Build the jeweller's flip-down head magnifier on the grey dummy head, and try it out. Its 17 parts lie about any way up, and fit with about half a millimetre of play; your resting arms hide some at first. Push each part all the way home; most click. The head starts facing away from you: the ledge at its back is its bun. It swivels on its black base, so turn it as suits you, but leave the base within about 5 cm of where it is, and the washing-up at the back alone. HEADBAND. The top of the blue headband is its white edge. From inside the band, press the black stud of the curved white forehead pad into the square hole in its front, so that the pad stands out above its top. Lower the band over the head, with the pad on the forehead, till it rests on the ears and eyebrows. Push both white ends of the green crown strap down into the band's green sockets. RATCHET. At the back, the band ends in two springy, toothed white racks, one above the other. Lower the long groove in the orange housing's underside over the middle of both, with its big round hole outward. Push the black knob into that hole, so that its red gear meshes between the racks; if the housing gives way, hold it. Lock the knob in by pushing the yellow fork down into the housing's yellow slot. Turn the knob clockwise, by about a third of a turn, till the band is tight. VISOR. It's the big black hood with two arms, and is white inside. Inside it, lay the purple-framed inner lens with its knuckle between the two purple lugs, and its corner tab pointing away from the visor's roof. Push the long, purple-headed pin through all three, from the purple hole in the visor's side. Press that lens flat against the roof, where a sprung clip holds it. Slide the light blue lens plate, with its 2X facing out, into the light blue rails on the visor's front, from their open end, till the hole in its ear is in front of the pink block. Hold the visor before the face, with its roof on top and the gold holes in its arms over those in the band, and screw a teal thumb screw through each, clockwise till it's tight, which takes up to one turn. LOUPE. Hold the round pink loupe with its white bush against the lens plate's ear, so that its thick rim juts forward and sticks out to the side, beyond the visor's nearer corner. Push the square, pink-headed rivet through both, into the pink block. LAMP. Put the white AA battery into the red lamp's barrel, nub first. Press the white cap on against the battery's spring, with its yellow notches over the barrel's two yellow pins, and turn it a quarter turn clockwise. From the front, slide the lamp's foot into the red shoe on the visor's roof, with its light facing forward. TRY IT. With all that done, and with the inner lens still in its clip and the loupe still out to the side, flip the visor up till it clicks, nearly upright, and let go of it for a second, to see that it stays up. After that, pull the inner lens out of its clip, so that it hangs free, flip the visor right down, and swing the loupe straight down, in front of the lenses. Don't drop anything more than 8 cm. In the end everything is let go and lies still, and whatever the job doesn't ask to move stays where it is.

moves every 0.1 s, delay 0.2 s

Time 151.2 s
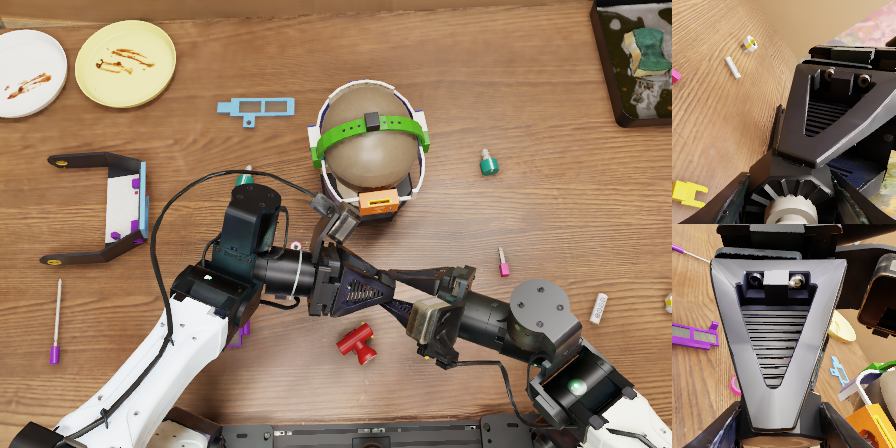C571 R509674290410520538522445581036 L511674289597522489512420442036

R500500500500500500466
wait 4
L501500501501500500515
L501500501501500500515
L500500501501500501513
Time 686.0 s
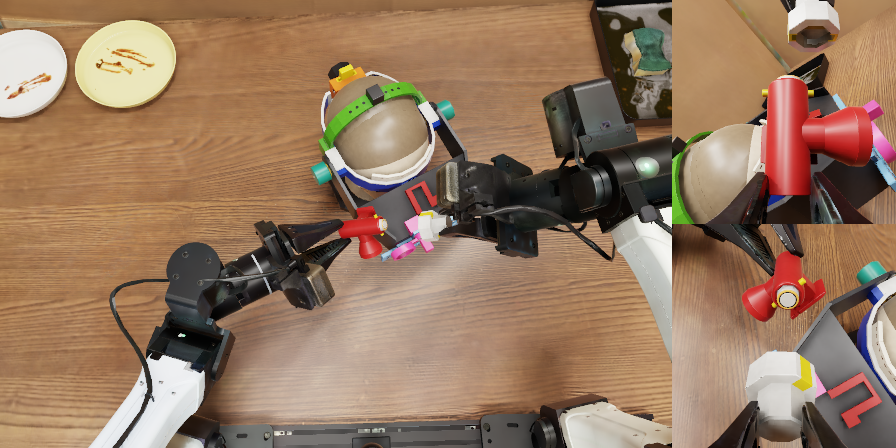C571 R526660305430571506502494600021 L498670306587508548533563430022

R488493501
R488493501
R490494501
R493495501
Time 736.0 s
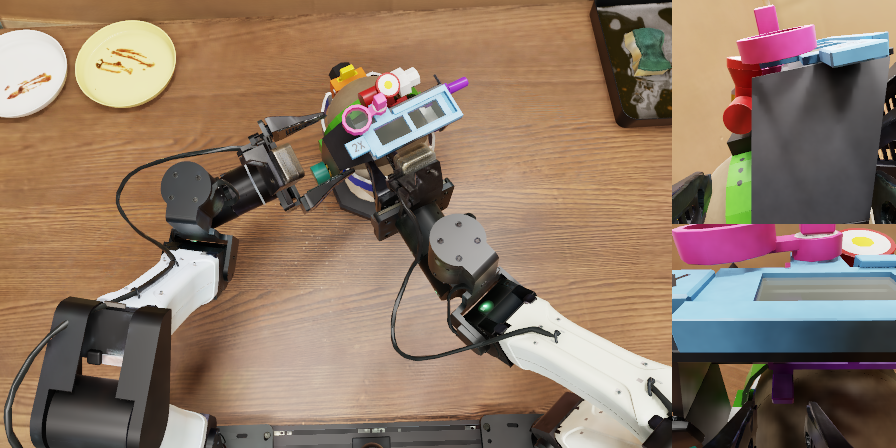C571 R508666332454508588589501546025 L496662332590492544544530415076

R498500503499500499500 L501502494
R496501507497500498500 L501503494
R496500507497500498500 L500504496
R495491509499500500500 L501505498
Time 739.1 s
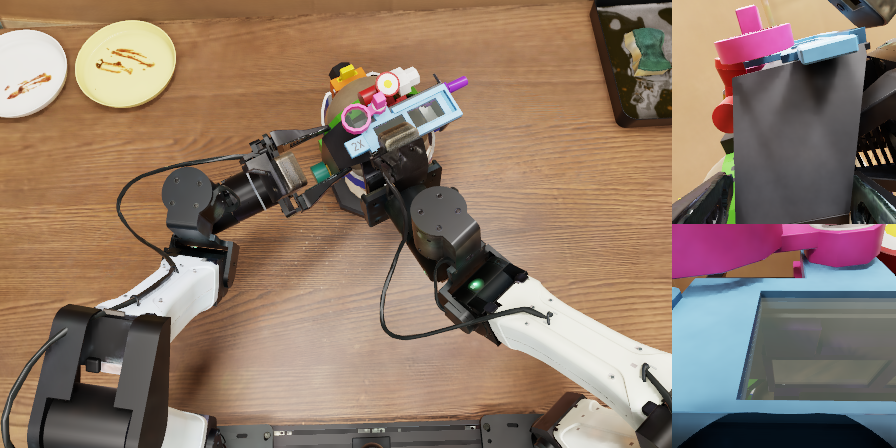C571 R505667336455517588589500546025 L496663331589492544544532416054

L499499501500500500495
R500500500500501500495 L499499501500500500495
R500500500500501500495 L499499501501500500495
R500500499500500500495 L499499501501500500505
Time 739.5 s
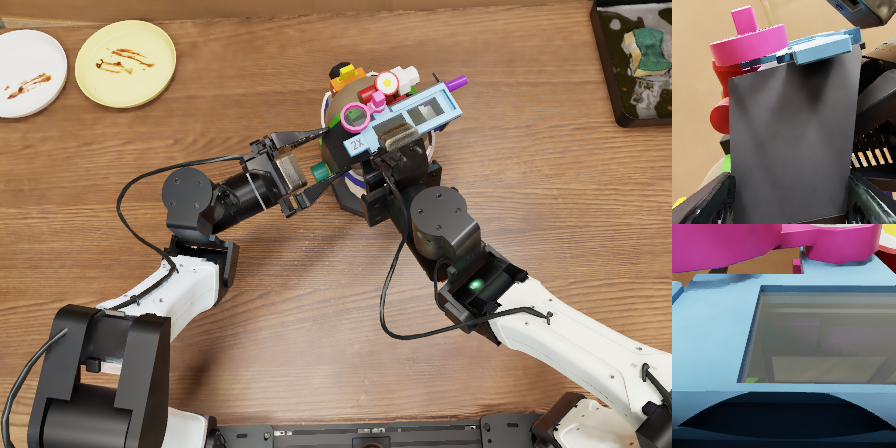C571 R505667336455517588589500546023 L496663331589492544544532416052

R500500499500500500495
R500500499500500500495
R500500499500500500495
R499500499500500500495
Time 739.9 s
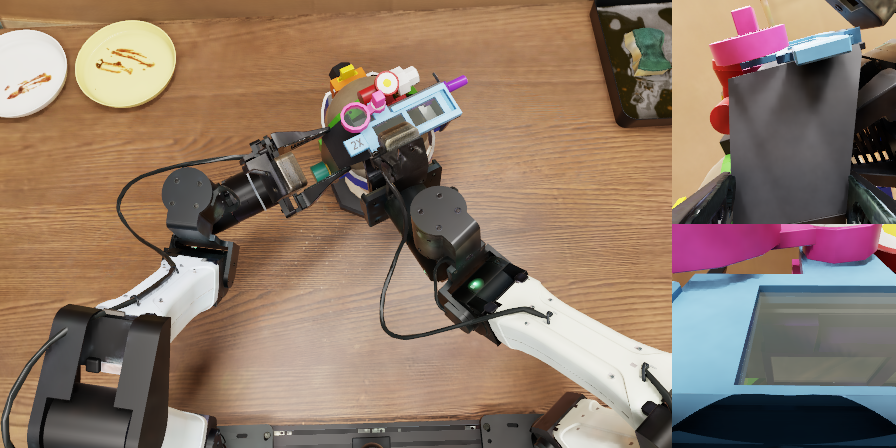C571 R505667336455517588589500546016 L496663331589492544544532416052

R500500499500500500495
R500500499500500500495
R500500499500500500495
R500500499500500500495
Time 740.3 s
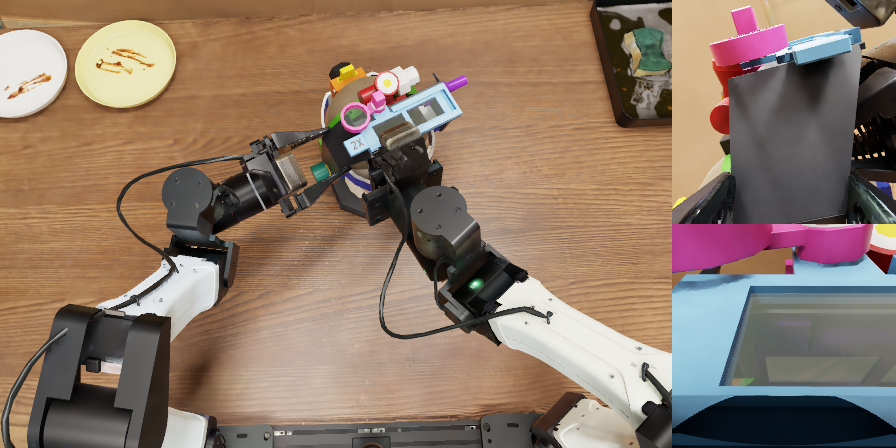C571 R506667337456517588589499545012 L496663331589492544544532416052

R500500500500500500508
hold
hold
hold
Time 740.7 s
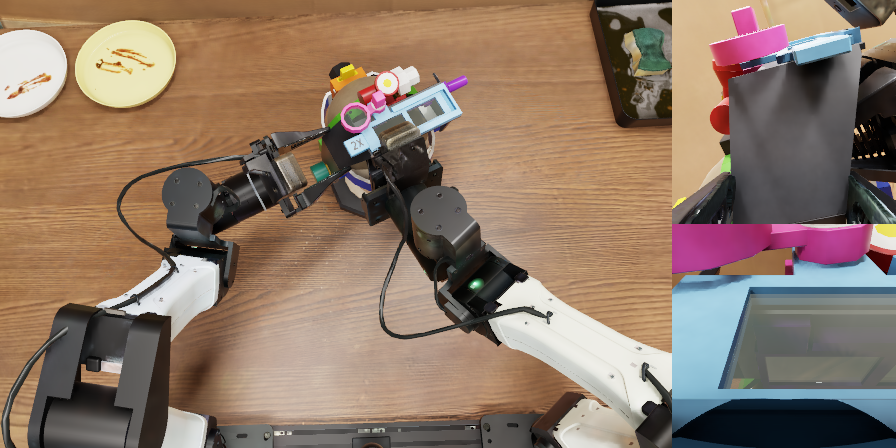C571 R506667337456517588589500545012 L496663331589492544544532416052

R501500498495500498500
R502500495491500495500
R503500494489500494500
R503500493488500495500
R502499493488499496500
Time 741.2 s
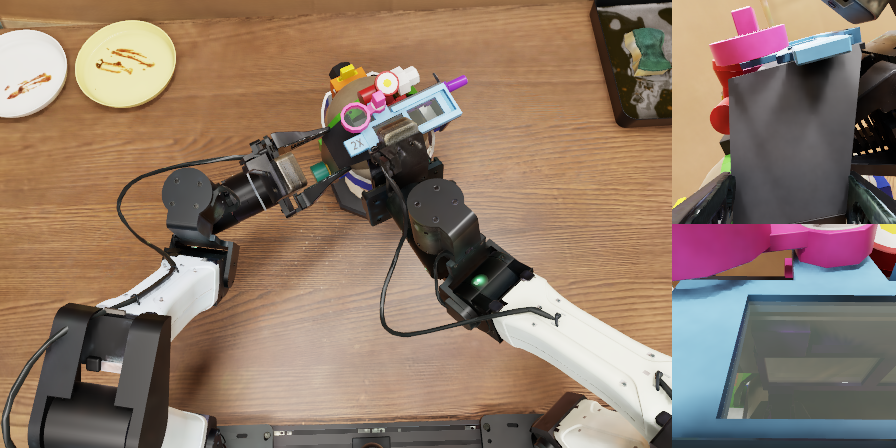C571 R506667336457523587589499545012 L496663331589492544544532416052

R502499493488499496500
R502499493488500496500
R502498493488500496500
R501498495492500498500
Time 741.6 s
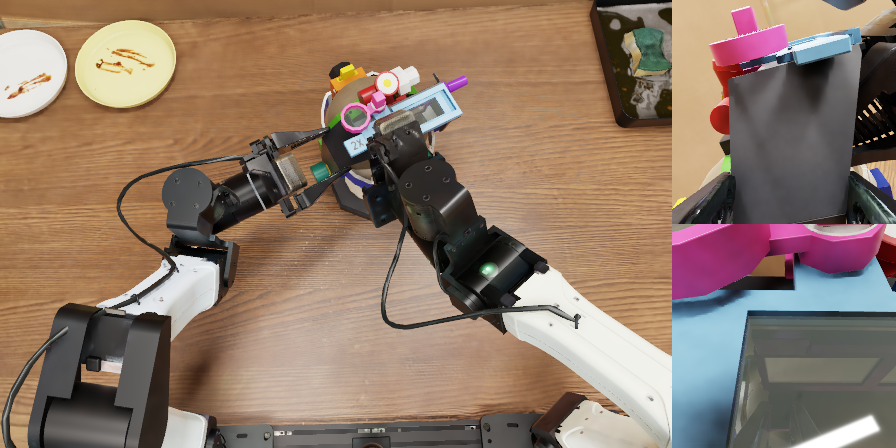C571 R508667334460541582589498545012 L496663331590492544544532416052

R499499499497500500500
hold
hold
hold
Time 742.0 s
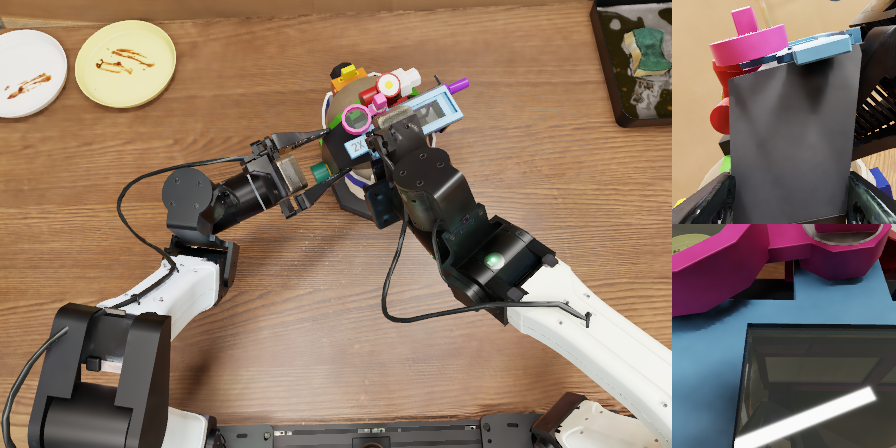C571 R508667332462550578589499545012 L496663330590492543543533416052

hold
hold
hold
hold
hold
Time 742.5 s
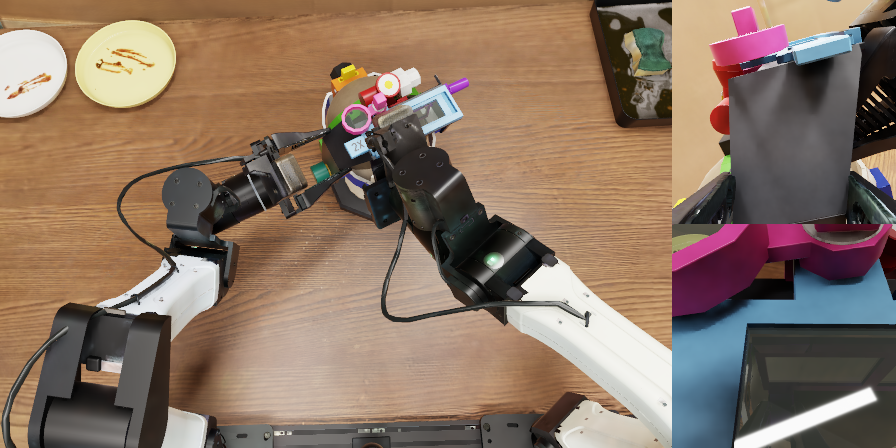C571 R508667332462550578589499545012 L496663330590492543543533416052

hold
hold
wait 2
R500500500500500500514
R500500500500500500511
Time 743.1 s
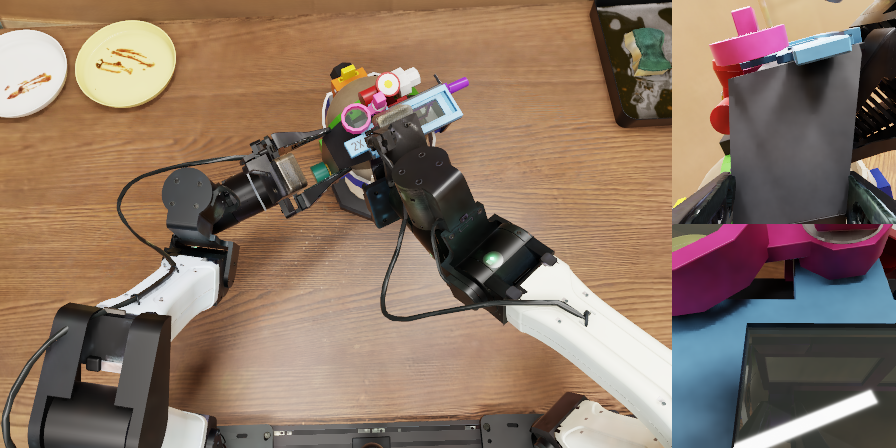C571 R508667332462550578589499545012 L496663330590492543543532416052

R500499500500500500505
hold
hold
hold
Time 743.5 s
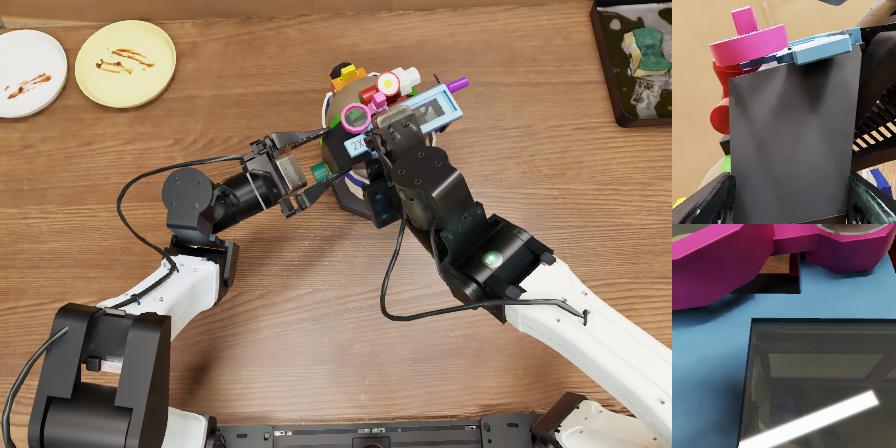C571 R508667332461550577589499545023 L496663330590492543543532416052

R503496495
R505493490
R505492491
R505487489
R505487488
R505488488
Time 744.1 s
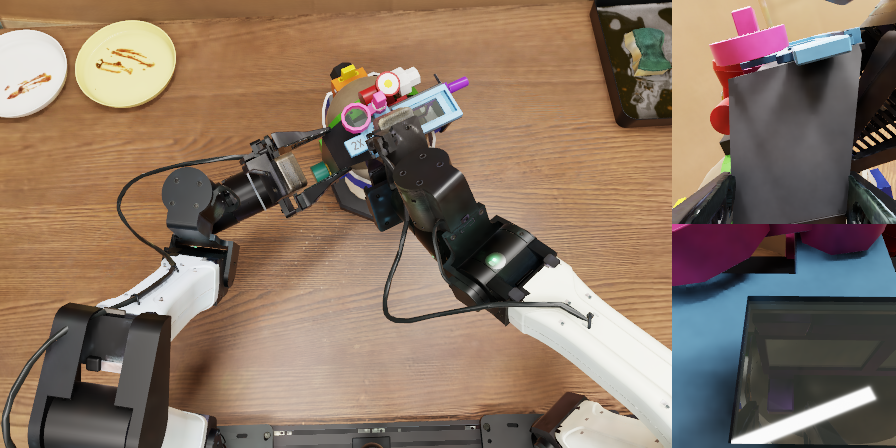C571 R509667331462552577589499545023 L496663330590492543543532416052

R506489489
R506491489
R506492489
R506492489
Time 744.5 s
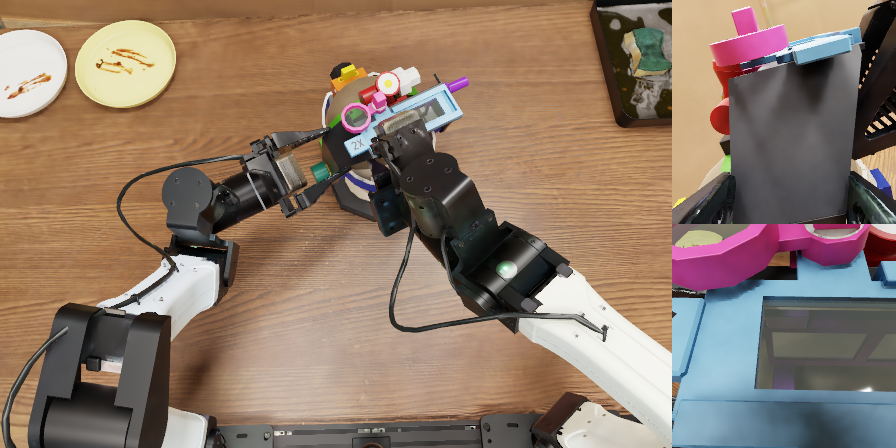C571 R510665329461551577589499546023 L496663330590492543543532416052

R506494491
R505496494
R505498495
R504499496
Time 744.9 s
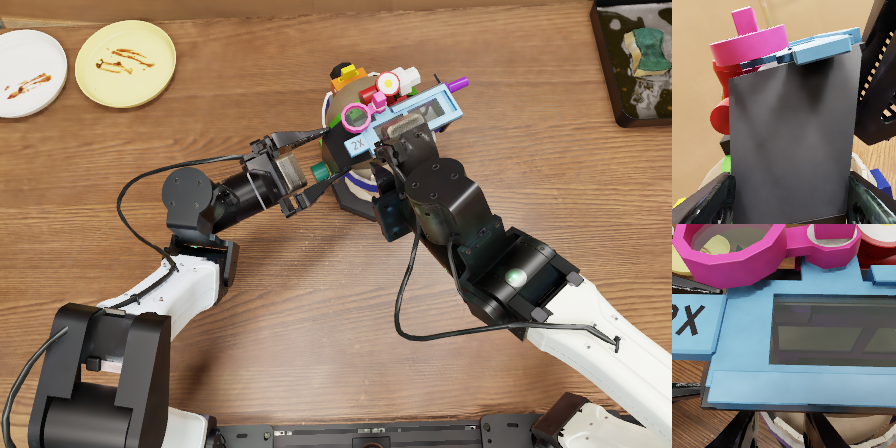C571 R510663327460550577589500547023 L496663331590492543543532416052

R504499496
R505499496
R505500496
R504502497
R502506498
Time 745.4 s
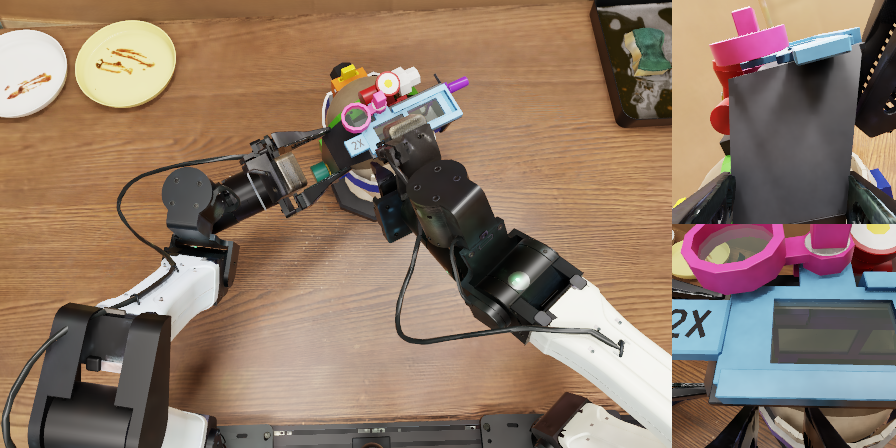C571 R511661326460549577589500546023 L496663331590492543544532416052

R501508499
R501507499
R500504500
R500503500
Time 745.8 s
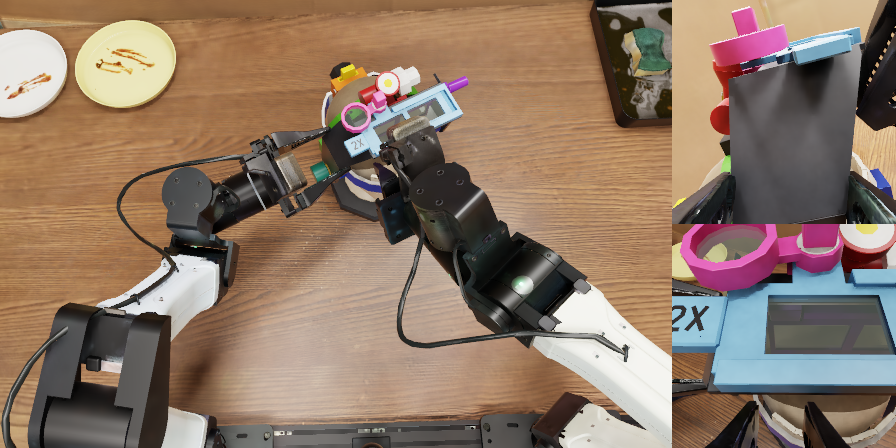C571 R511661326461549578589500545023 L496663331590492544544532416052

hold
hold
R511498492498498497500
R523495483497497494500
R531497491497494493500
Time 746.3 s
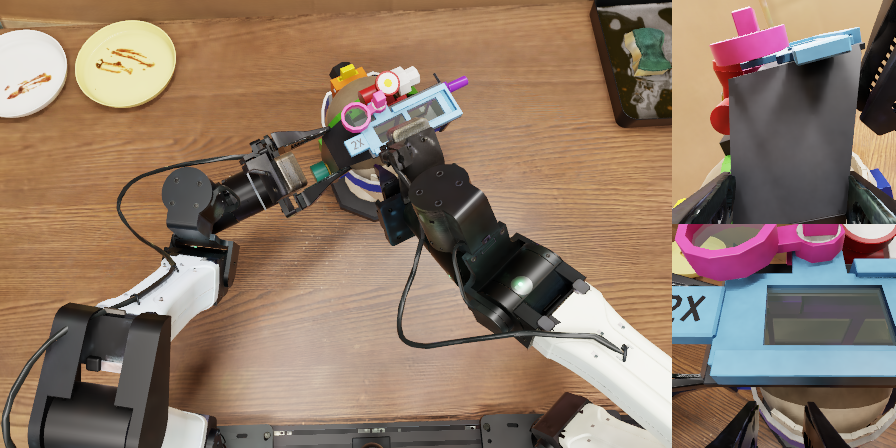C571 R511662325461550578589499545023 L496663331590492544544532416052

R534501504498492492500
R532513511495489489500
R529518507493486490500
R527517505493484492500
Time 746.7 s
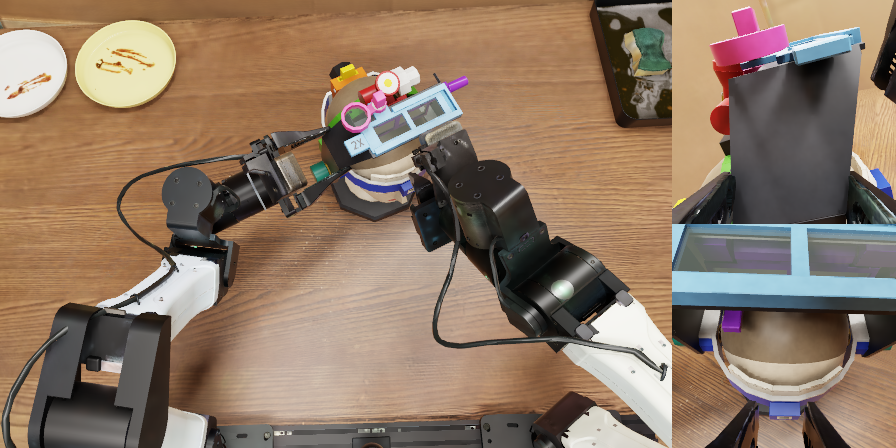C571 R524664324467558574589494545023 L496663331590492544544532416052

R527516504493483493500
R514510502496484496500
R514505500497484499500
R520504498497484501500
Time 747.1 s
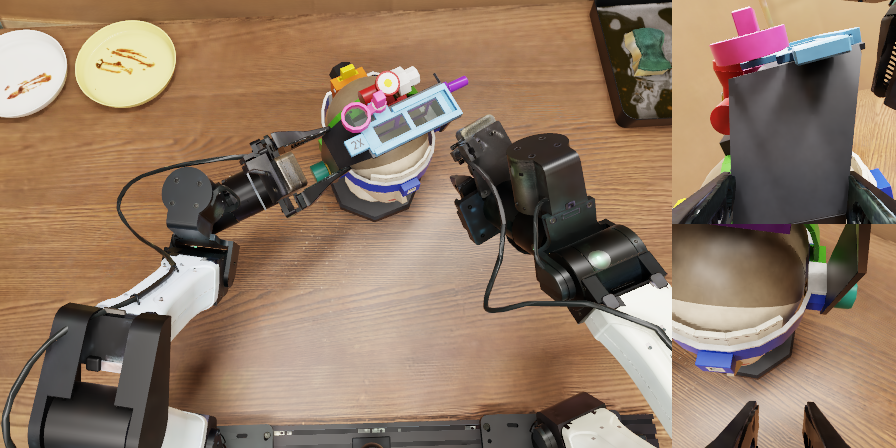C571 R537671325468569565585490552023 L496663331590492544544532416052

R530505498496484501500
R516500500499485502500
R515494498503484505500
R520488496506484508500
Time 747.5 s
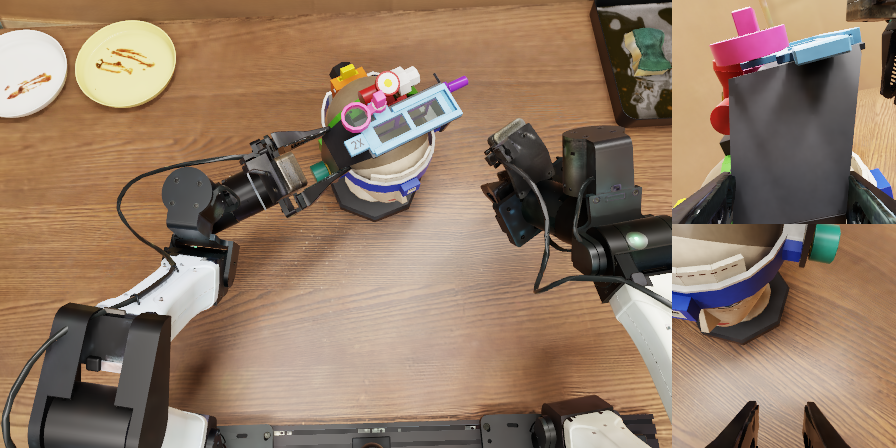C571 R548676324464574556581494559023 L496663331590492544544532416052

R526488495506485510500
R515487497506485509500
R509484499509486509500
R508479501511489508500
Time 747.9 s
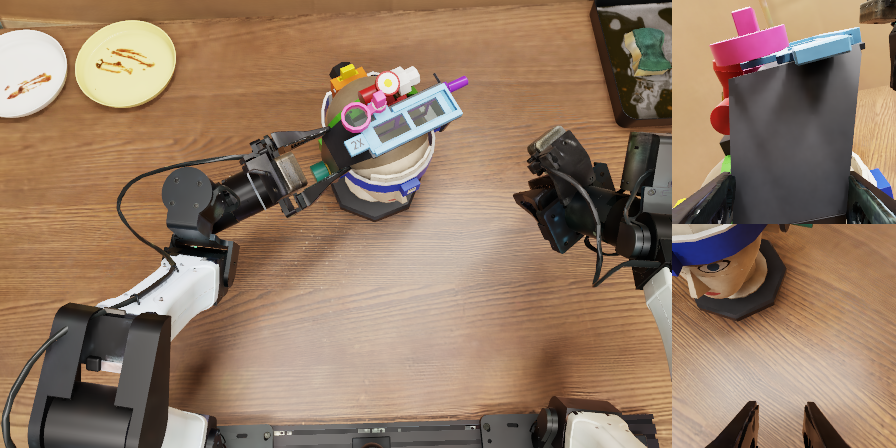C571 R558677322458574553577499563023 L496663331590492544544532416052

R509477501512491508500
R507478501511492507500
R505479503511493506500
R504480504510494506500
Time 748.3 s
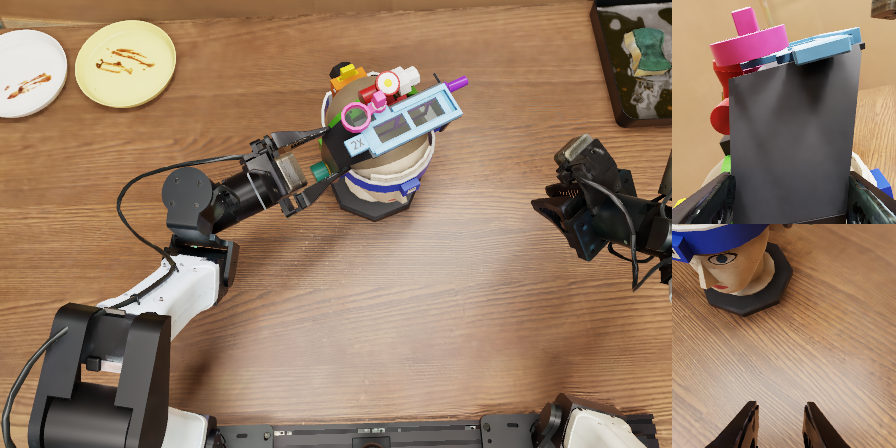C571 R563676319449568552573503569023 L496663331590492544544532416052

R505481504509495506500
R505483503508495505500
R506483504508495505500
R505483505508496504500
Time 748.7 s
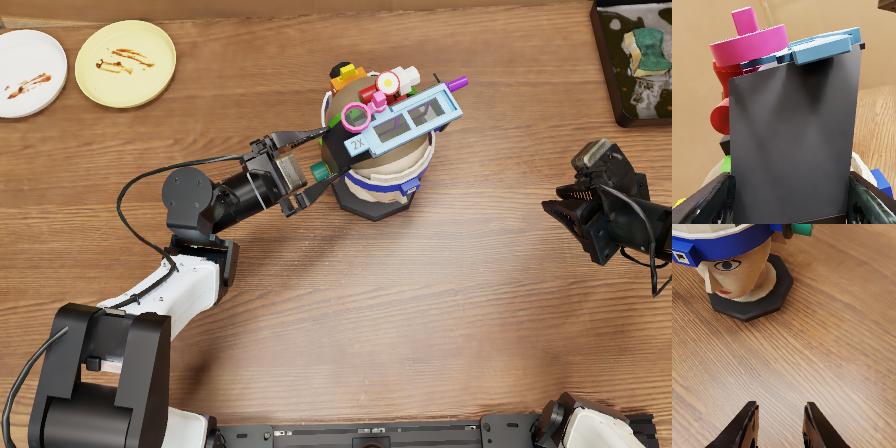C571 R566675318445564554571503570023 L496663331590492544544532416052

R503483506508496503500
R500484506507497503500
R500485506506497503500
R500486506505498503500
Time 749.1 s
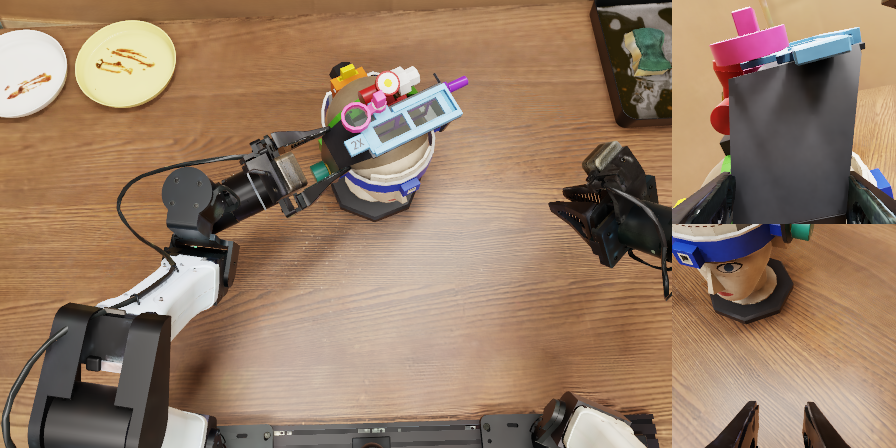C571 R567674318443561554570502571023 L496663331590492544544532416052

R501486506505498502500
R500489505504498502500
R500494502502499501500
R499498501
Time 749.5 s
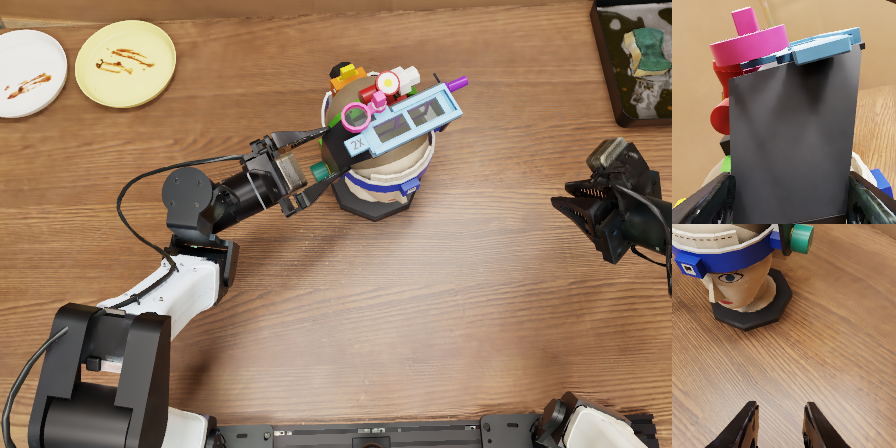C571 R567672319441559555569501572023 L496663331590492544544532416052

hold
hold
hold
L503502495506500504490
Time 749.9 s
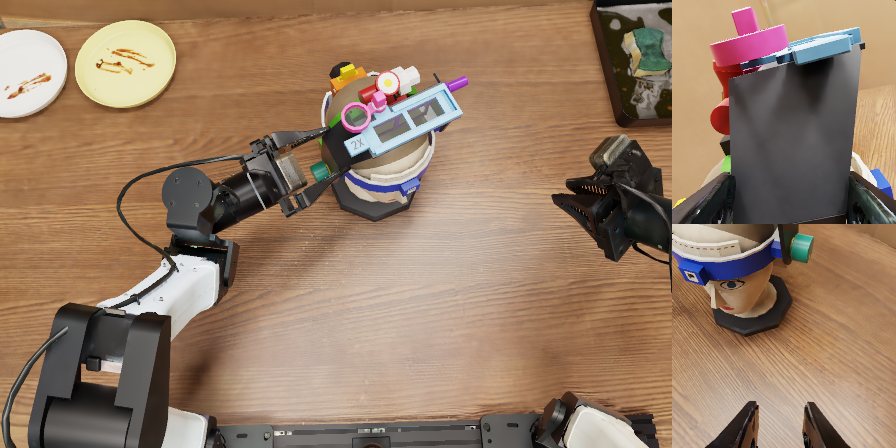C571 R567670319440557556568501573023 L496663331590492544544532416052

L506503490513500507490
L507505486520499510490
L508507482524499512490
L509510481527499514490
L509511481528498514490
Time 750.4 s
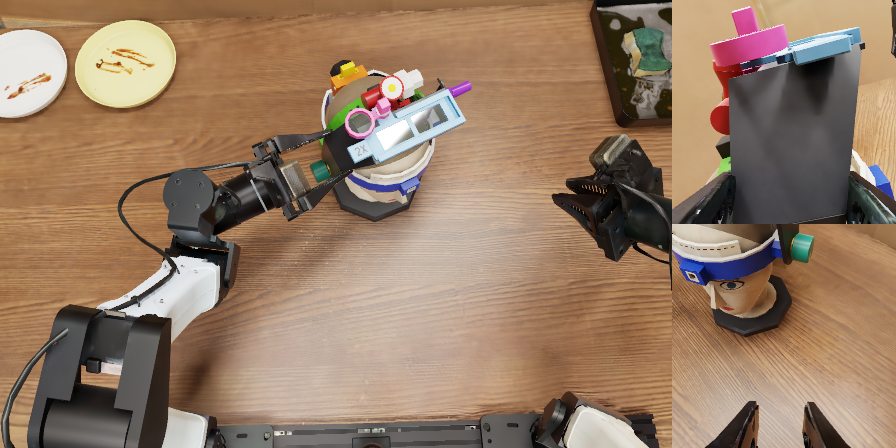C571 R567670319440557556568500573023 L497663329590492542542541419052

L508513482528498514490
L508514483527498514490
L508514484526498514490
L507515485526497513490
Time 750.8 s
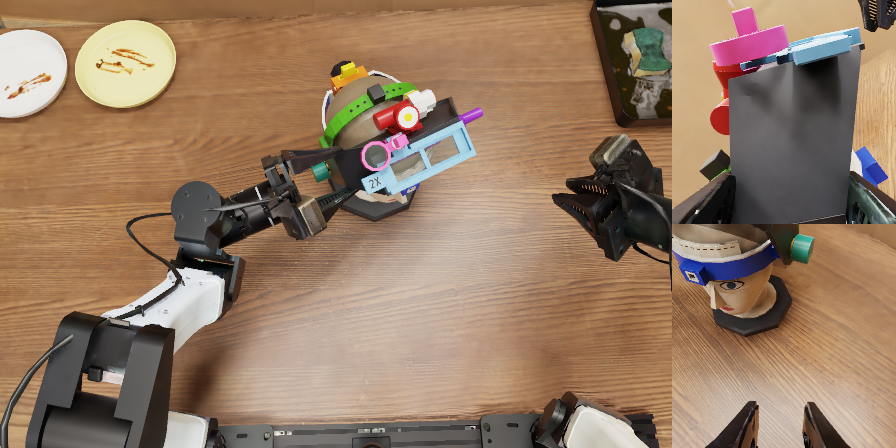C571 R567670319440557556569501573023 L500666325591494540534565433052

L506516487526497513490
L506518488526497513490
L505519489526497513490
L505520490526497513490
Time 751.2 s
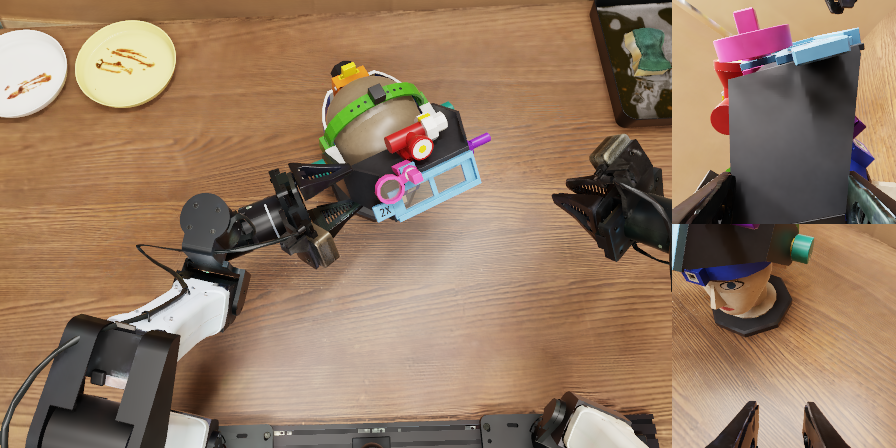C571 R567670319440557556569501573023 L502670321592496538525584451052

L504520492526497513490
L503521493526497514490
L502521495526497514490
L502522496526497513490
